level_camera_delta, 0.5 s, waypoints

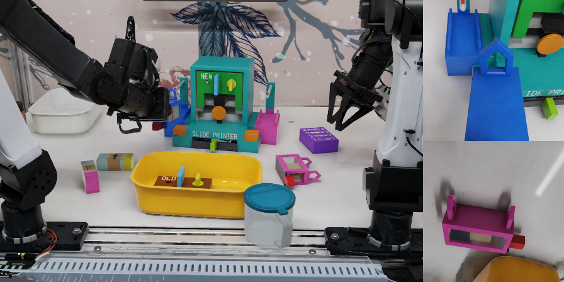R 257 335 945, -43 90 -2, 22 8 -97, 36. L -112 339 1023, 33 44 83, 94 -10 -32, 34. Camera 467, 0 37 93, 100 0 0

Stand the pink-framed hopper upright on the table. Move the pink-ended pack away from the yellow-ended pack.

R511499484491513497500 L488483514513487507486
